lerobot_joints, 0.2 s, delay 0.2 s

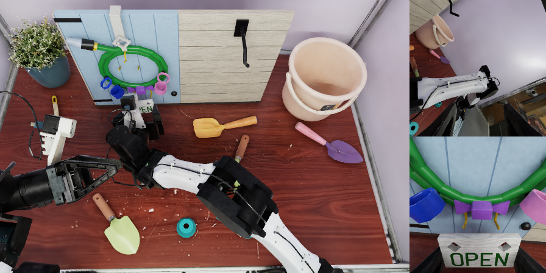R joints 56 141 97 23 53 10, 452 121 95, 97 1 -25, 4 -99 13, 75. L joints -7 40 31 15 68 -66, 189 125 332, 26 -97 4, -48 -9 88, 58. Camera -7 -7 861, 44 -6 -90, -2 -100 5
{"right_j1.pos": 56.1, "right_j2.pos": 140.8, "right_j3.pos": 96.8, "right_j4.pos": 22.7, "right_j5.pos": 52.6, "right_j6.pos": 10.4, "right_grip.pos": 85, "left_j1.pos": -7.4, "left_j2.pos": 40.5, "left_j3.pos": 31.3, "left_j4.pos": 15.0, "left_j5.pos": 68.2, "left_j6.pos": -65.8, "left_grip.pos": 66}

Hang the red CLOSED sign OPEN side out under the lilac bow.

{"right_j1.pos": 55.8, "right_j2.pos": 141.0, "right_j3.pos": 96.9, "right_j4.pos": 23.1, "right_j5.pos": 52.6, "right_j6.pos": 10.6, "right_grip.pos": 39, "left_j1.pos": -7.4, "left_j2.pos": 40.5, "left_j3.pos": 31.3, "left_j4.pos": 14.9, "left_j5.pos": 68.2, "left_j6.pos": -65.8, "left_grip.pos": 67}
